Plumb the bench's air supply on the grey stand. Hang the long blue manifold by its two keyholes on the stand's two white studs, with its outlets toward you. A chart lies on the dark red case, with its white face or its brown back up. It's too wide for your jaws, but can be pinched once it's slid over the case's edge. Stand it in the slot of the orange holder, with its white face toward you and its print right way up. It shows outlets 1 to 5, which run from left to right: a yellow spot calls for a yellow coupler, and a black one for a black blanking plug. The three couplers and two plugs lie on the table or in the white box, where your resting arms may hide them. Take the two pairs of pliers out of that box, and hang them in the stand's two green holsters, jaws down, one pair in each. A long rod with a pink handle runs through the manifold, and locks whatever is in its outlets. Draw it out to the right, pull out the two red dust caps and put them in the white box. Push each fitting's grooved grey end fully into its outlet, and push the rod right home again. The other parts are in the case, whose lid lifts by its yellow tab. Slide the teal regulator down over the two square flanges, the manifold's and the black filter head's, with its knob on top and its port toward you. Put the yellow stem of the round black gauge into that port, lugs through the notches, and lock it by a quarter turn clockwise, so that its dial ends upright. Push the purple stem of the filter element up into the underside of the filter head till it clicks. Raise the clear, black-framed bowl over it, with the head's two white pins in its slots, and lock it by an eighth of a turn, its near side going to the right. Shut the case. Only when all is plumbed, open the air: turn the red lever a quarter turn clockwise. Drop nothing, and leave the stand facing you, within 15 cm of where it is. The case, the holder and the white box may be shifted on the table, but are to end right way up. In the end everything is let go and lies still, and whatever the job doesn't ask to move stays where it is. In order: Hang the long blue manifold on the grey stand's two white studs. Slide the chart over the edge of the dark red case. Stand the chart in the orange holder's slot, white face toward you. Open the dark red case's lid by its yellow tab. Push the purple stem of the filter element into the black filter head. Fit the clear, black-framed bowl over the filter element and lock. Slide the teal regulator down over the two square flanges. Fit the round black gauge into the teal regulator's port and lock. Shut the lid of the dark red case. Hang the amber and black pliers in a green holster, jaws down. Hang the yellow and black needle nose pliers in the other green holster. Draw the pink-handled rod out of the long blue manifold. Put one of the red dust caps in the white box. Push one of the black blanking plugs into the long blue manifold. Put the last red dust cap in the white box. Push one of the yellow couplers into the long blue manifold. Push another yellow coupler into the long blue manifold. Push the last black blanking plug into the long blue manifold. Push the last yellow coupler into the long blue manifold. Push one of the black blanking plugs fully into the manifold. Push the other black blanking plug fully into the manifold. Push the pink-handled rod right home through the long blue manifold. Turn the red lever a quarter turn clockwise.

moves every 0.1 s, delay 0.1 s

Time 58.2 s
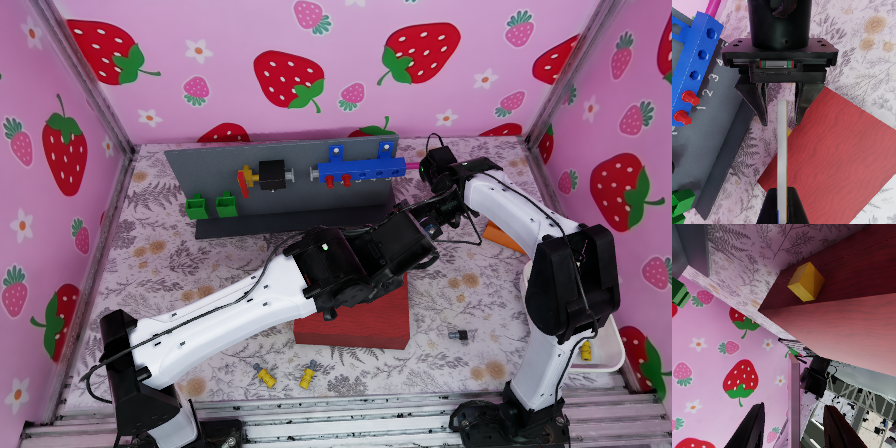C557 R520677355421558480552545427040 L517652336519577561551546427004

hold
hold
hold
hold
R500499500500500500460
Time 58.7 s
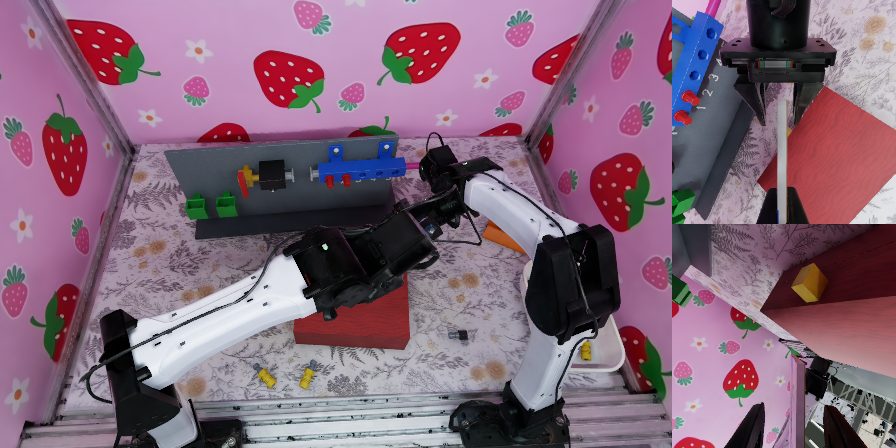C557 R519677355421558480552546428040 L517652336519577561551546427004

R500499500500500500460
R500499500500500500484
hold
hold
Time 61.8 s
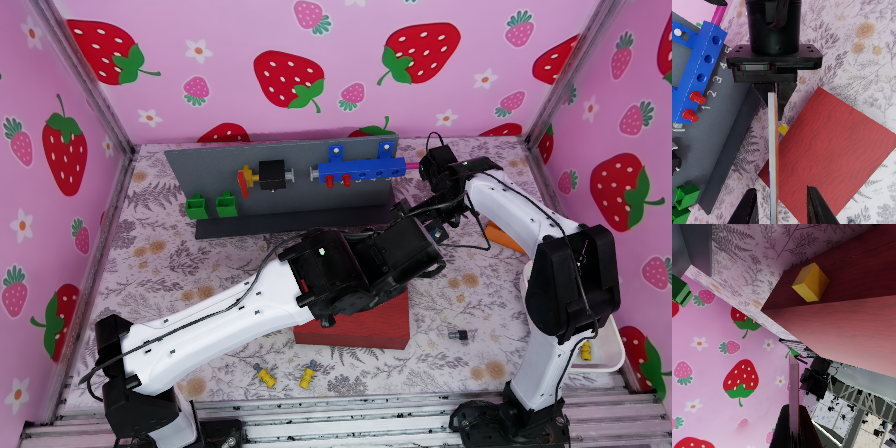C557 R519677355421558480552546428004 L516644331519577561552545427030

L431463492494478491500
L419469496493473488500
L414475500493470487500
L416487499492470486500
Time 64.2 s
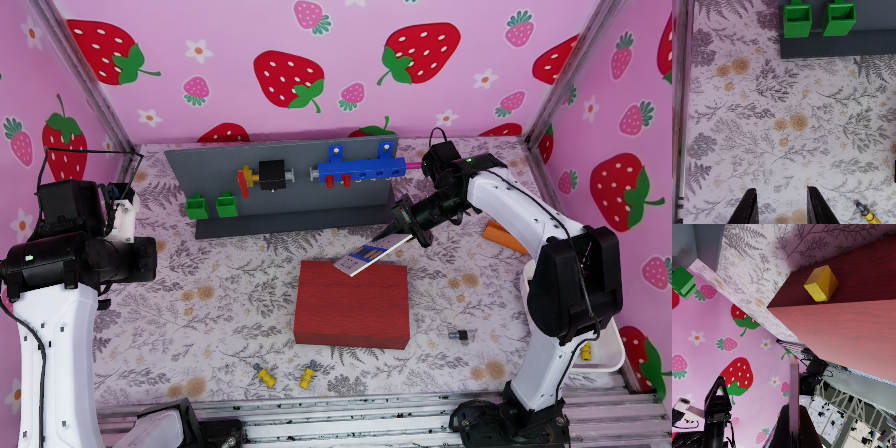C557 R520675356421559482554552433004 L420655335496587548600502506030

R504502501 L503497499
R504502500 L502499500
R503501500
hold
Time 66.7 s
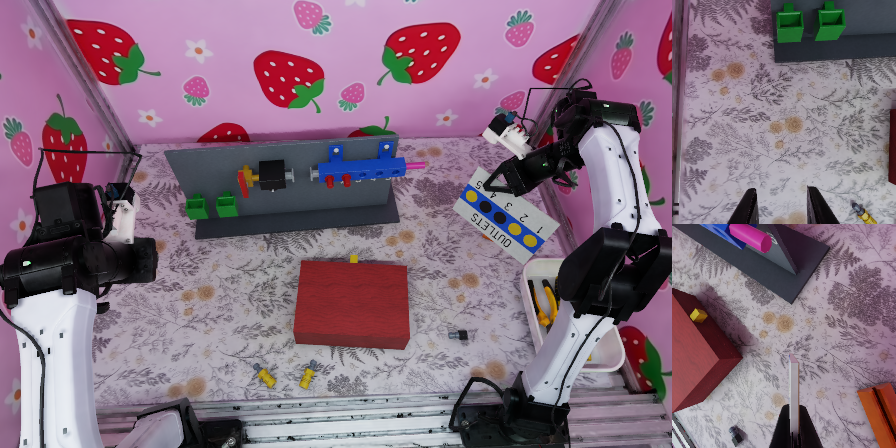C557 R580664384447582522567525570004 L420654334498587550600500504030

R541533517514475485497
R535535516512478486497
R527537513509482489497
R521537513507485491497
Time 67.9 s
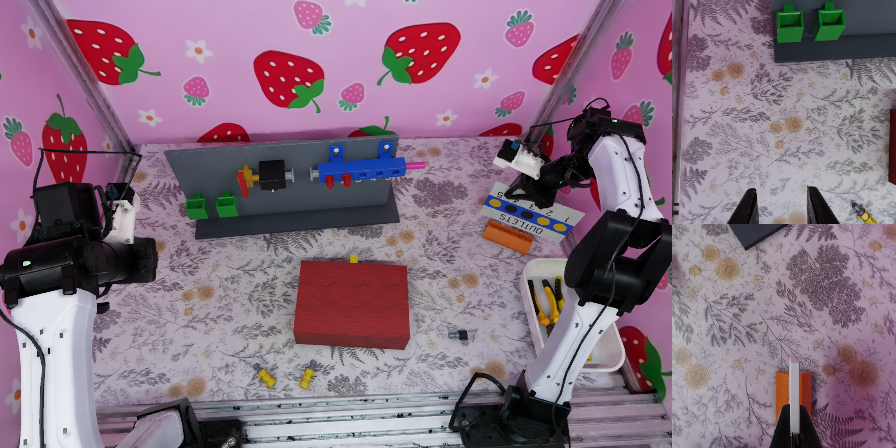C557 R594679389456586524545498589004 L420654334498587550600500504030

R502515503
R502515502497500500497
R501515502497500500497
R501513501497500500497
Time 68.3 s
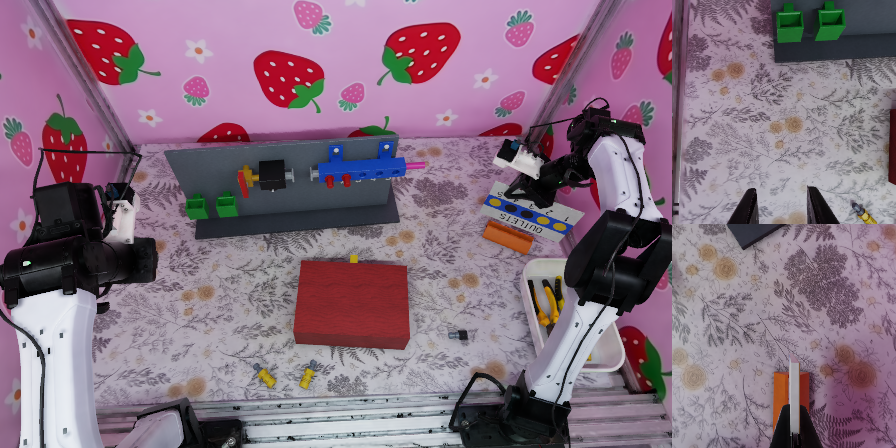C557 R595681390456586524545498589004 L420654334498587550600500504030

R501509500
R500503500
hold
hold
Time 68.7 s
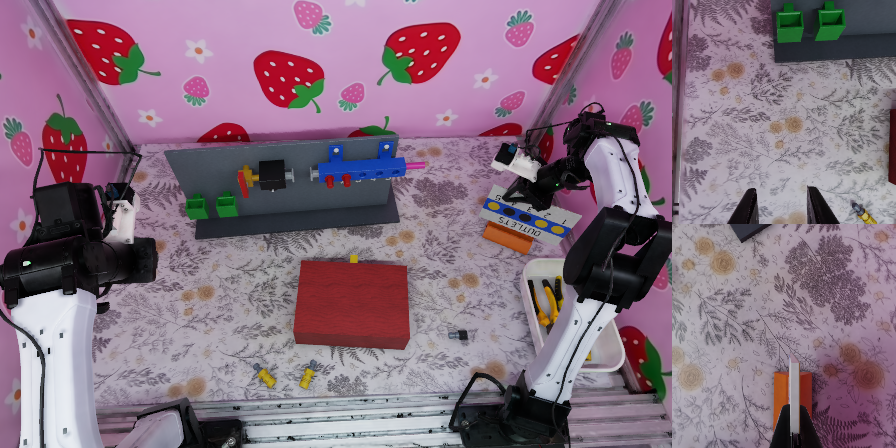C557 R595683390456587522545500589004 L420654334498587550600500504030

hold
R500501501
R501504502
R502506503
R502508504
R502507503
R502504502
R501502500
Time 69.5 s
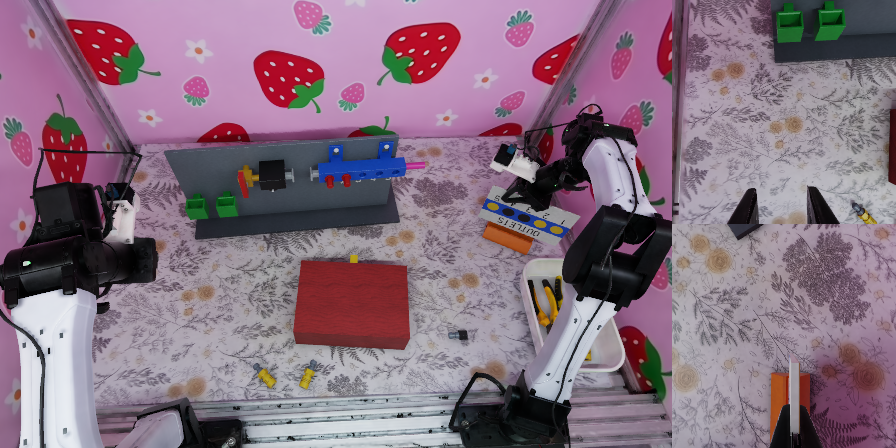C557 R595685391456587522545500589004 L420654334498587550600500504030

hold
hold
hold
hold
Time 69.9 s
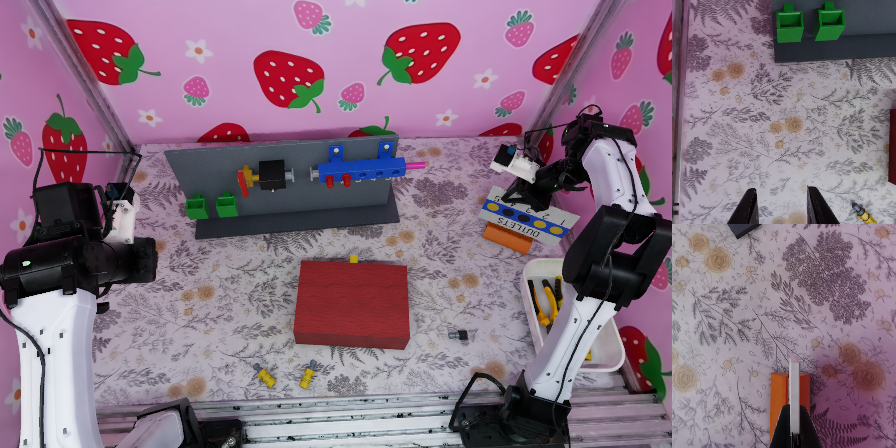C557 R596685391456587522545500589004 L420654334498587550600500504030

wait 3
R500501500
R500502500
R500505500500500501497
R501507501
R501509501
R500509502501501501497
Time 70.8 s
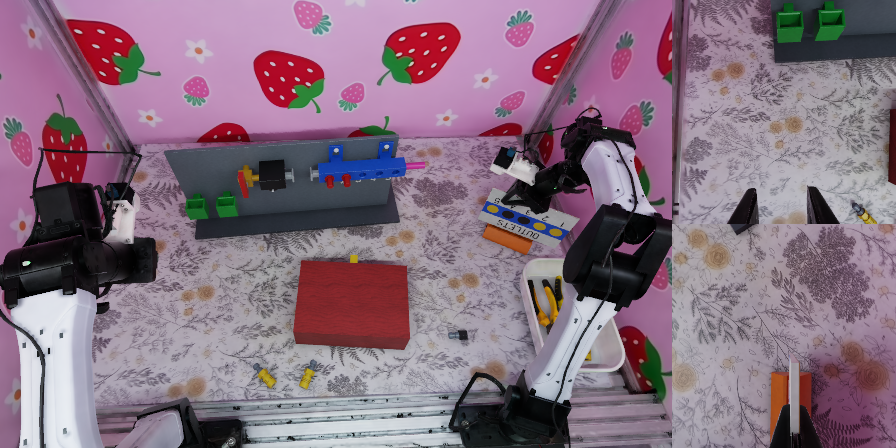C557 R596687390456587522545501589004 L420654334498587550600500504030

R499508502
R499506502
R499505502
R499505502
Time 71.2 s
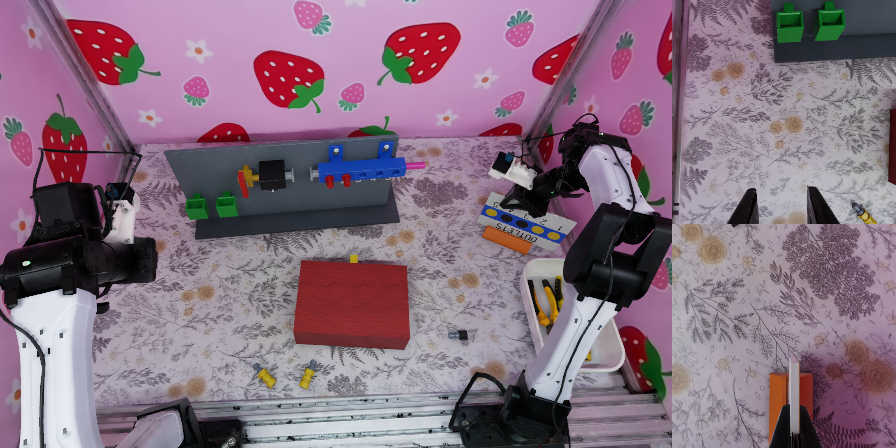C557 R596691390456587522545501589004 L420654334498587550600500504030

R499503502
R499502502
R499500502
R499499502
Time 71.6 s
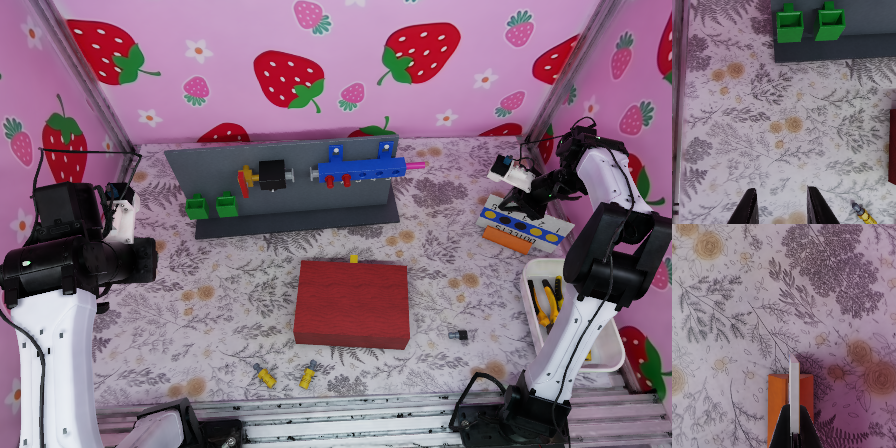C557 R596693390456587522545501589004 L420654334498587550600500504030

R499498502
R499498502
R499498502
R499498502
R499498502
R499498502
R499498501
R499498501
R499498501
R499498501
R499498501
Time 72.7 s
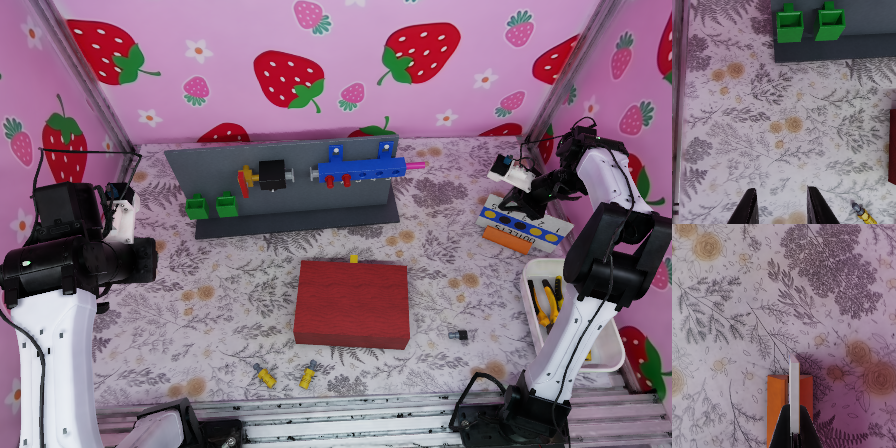C557 R596693390455587523546500589004 L420654334498587550600500504030

hold
hold
hold
R500499500500500500529
R500499500500500500529
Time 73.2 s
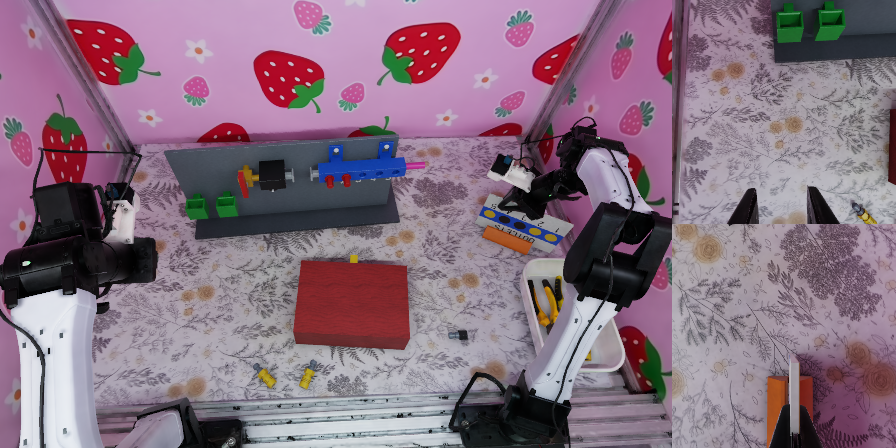C557 R596693391455586523546500589012 L420654334498587550600500504030

R500499500500500500520
hold
hold
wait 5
R500500500500500499468
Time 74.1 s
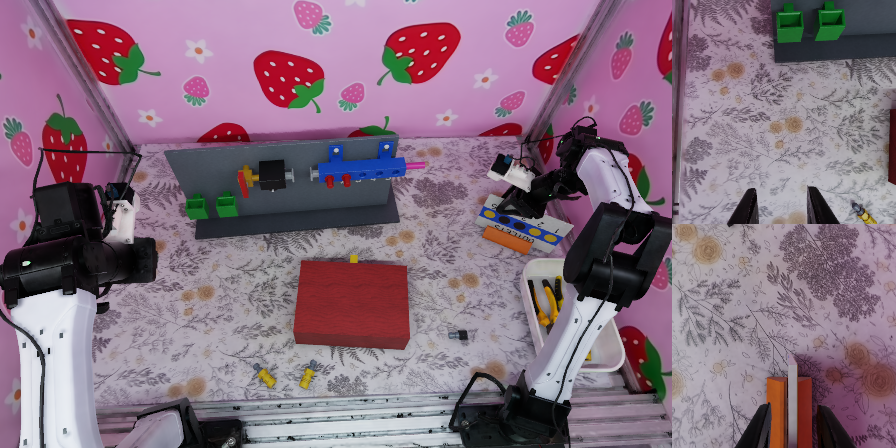C557 R596692391455586523546500589031 L420654334498587550600500504030

R500499500500500499468
R500500500500500499488
hold
hold
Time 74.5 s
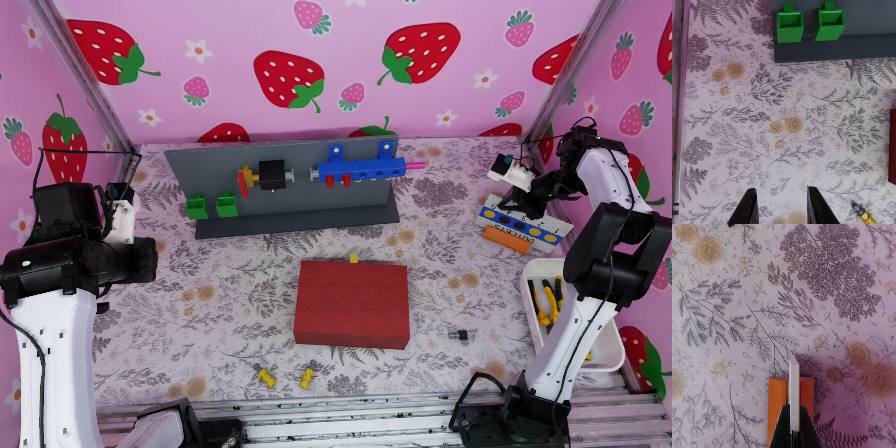C557 R596693391455586523546501589004 L420654334498587550600500504030

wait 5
R501496499 L506500504501504500500
R501492499 L512499508501509499500
R501481500 L525498519504520498500
R500470500 L538497529506531497500
R499462500 L550495536509539495500
R499461498 L557492538512544494500
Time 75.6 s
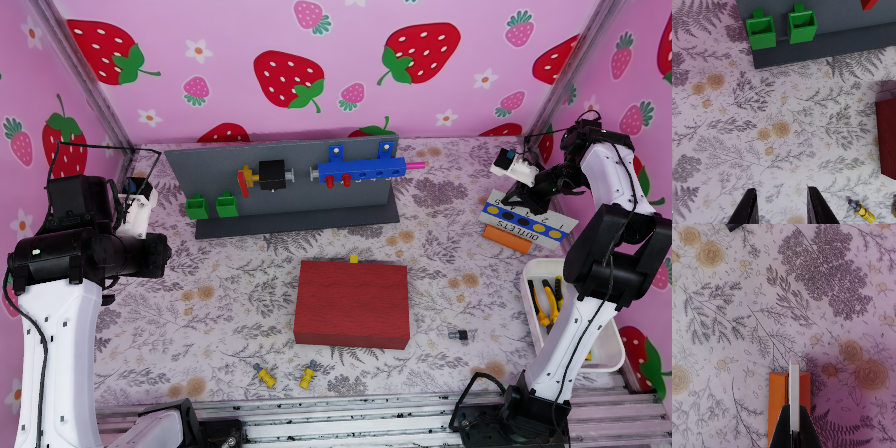C557 R597685392457587525547497588004 L429655340511586549598497483030

R488463490499497503497 L561489536515546494500
R477467484498495506497 L564487532517547493500
R457476475499490510497 L566486527518547492507
R438474470504486513497 L567485524519547491507
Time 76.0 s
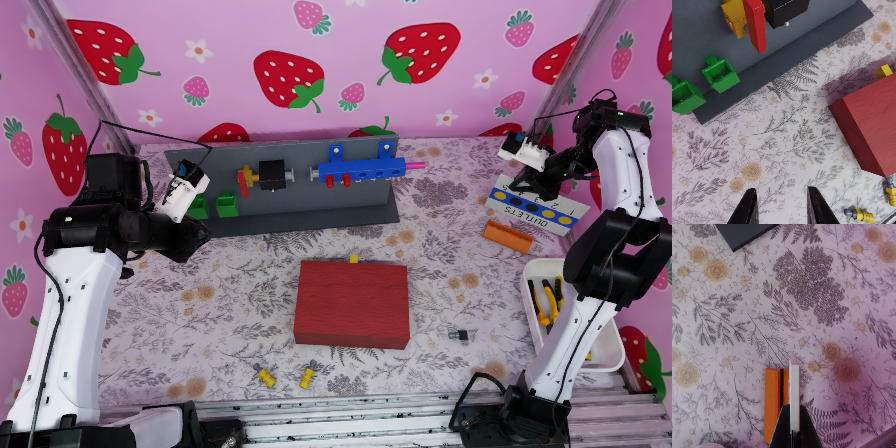C557 R595676391456586525545498589004 L446654349538580547582495443033

R424470467509482516497 L568485519521546490507
R421467469513481517497 L568484514522546489500
R424468475516482518497 L568483508523546487500
R427472477516482519497 L568482505524545486500
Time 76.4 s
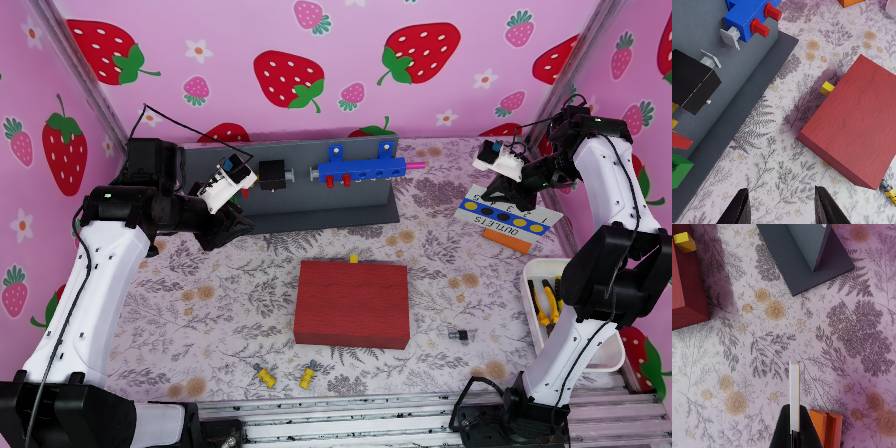C557 R572669378442579520529498596004 L465652354562569536550501413039

R427473477515482519497 L568482501524544484500
R427472478515482519497 L567483496524544483500
R427471477515483519497 L561488497520535485500
R427470476515483520497 L554494497516526487500
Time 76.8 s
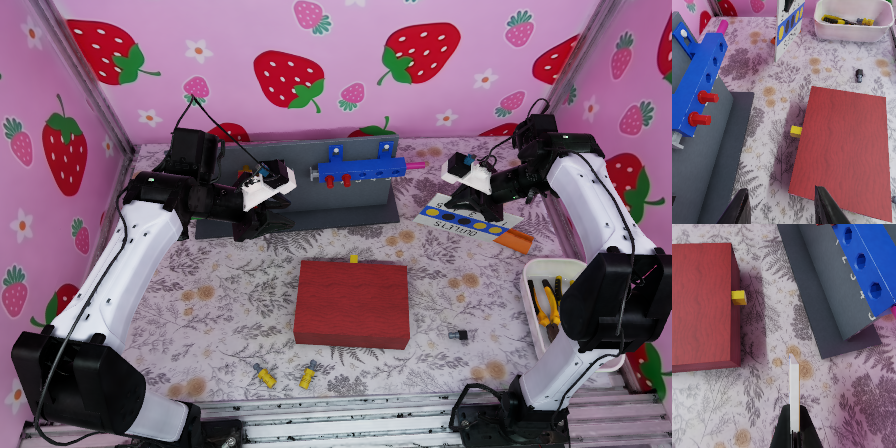C557 R550664370428568516512490599004 L485651355581555519513514402039

R428469476513485519497 L540497499511516490500
R428469477512487518497 L527499500507510493500
R431469478509492514497 L515503500503506495500
R433470479506495511497 L508506499500504496500
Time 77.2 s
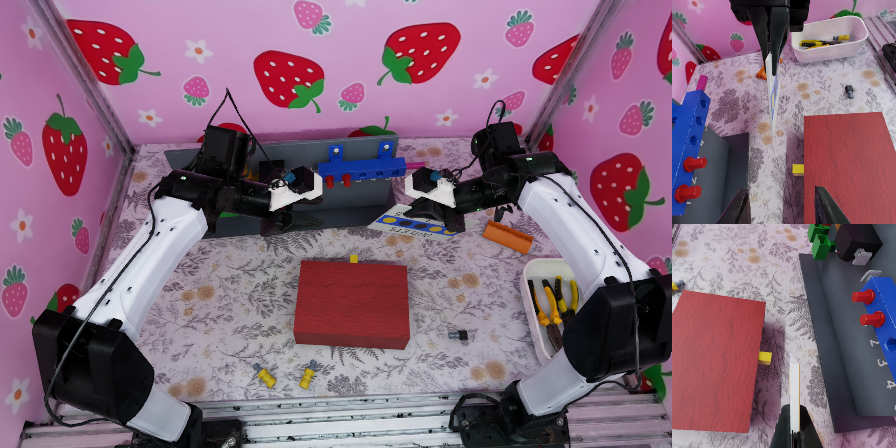C557 R528658360418557510498481598004 L494649356586549515503524403039

R448473486504499509497 L506506497499504497500
R464480493503502506497 L505507496498503497500
R482488501502503504497 L505506496498503497500
R493492505502503503497 L505507496498503497500
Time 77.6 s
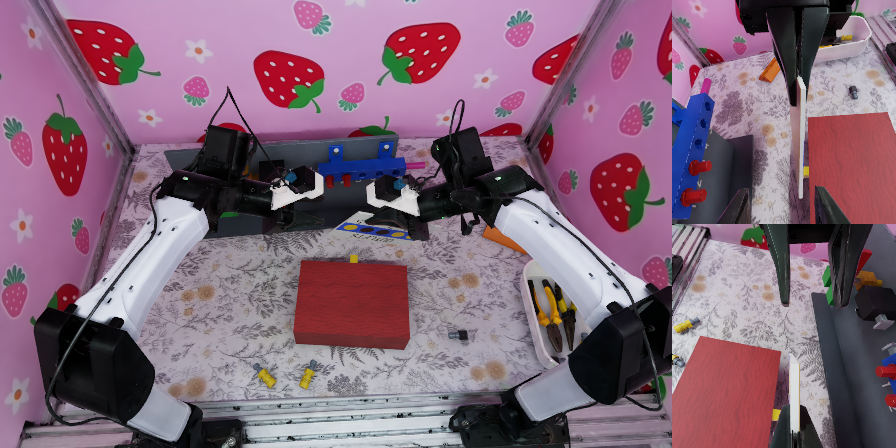C557 R514653354415552508497480598004 L495649356586548515503525403039

R497493505503502503497 L504504496498503498500
R497493503504501503497 L503502497499502498500
R497494503504500503497 L502501498
R498494502504500503497
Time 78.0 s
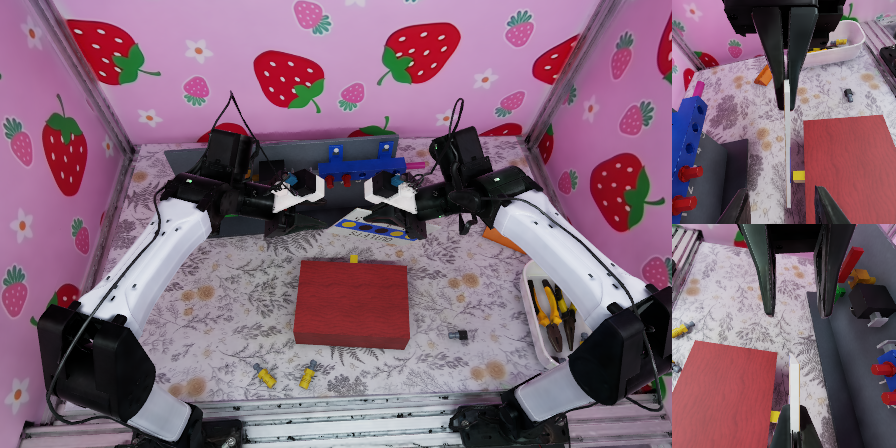C557 R514653355415552510499481598004 L496651355588547512501524403039

R498494501504499502497
R498494500503499502497
R499496499
R499498499
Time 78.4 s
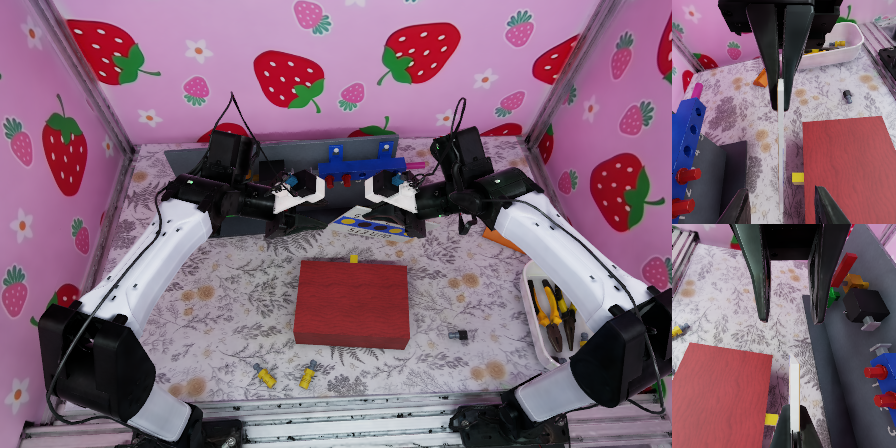C557 R513651356414551511500478597004 L496651355588546512501523403039

R499499498
R499500498
R499501498
R499501498
R499501498
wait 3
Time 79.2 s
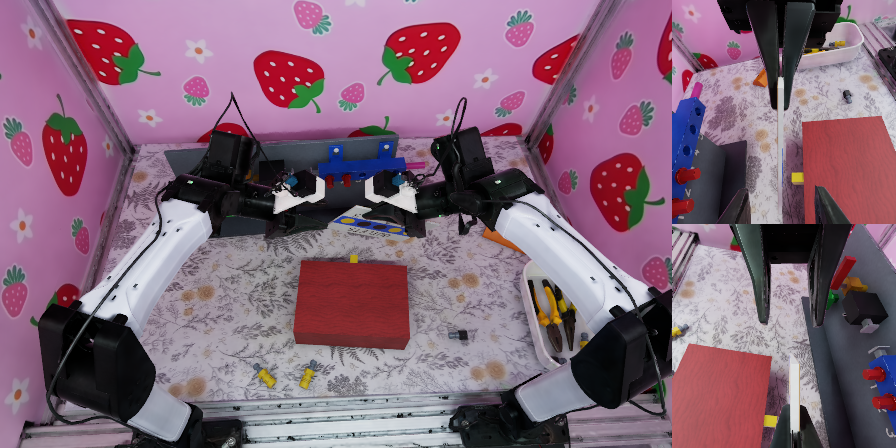C557 R513651355414550511499477597004 L496651355588546512501523403039

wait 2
L502501501
L504502501
L510505502
L514508504
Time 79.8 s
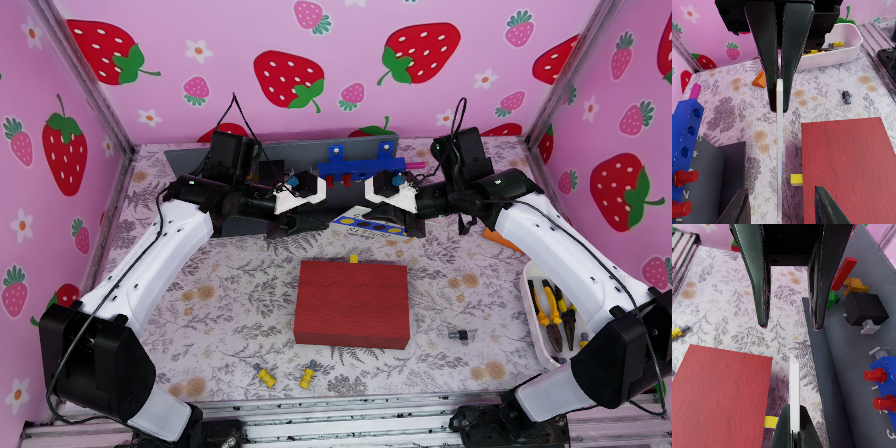C557 R513651355414550511499478597004 L497651354588546511500523403039

L517510506
L517511509
L514512511
L512513512
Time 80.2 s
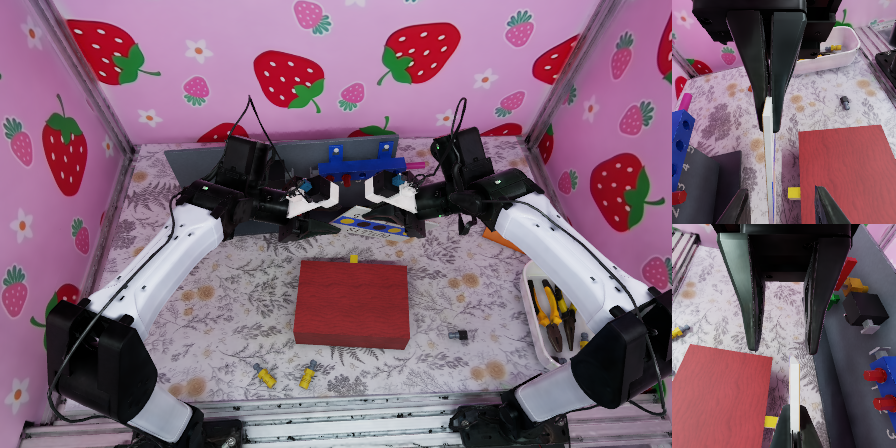C557 R513651355414550511499478597004 L503652354589545510499523403039

L509512511
L508511510
L508510510
L507509509
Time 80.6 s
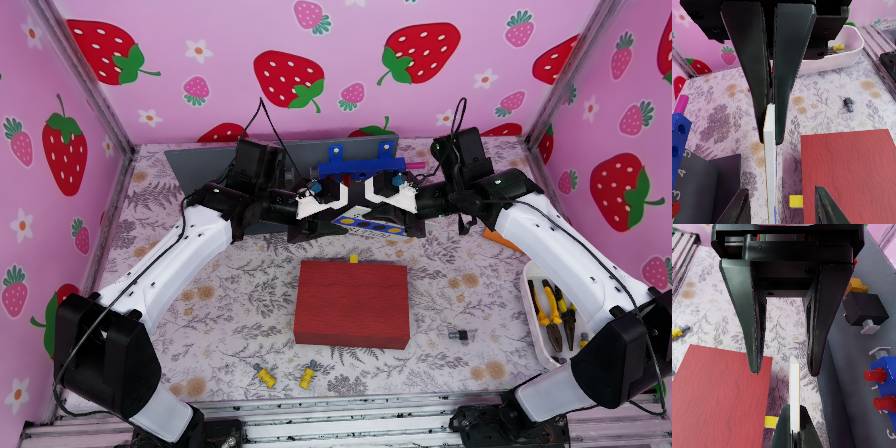C557 R513651355414550511499478597004 L506654354588545511500524403039

L506510509
L506510509
L504509508
L503509508
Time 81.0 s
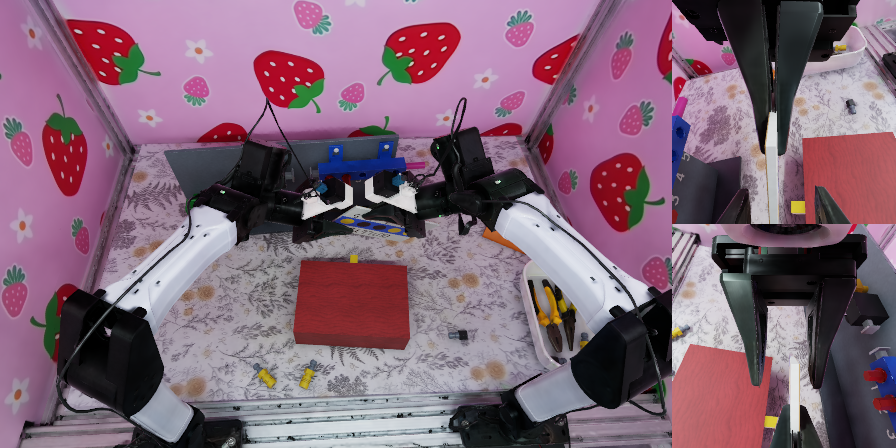C557 R513651355414550511499478597004 L508655355588545511500524403039

L501508507
L500508507
L500508507
L500507507
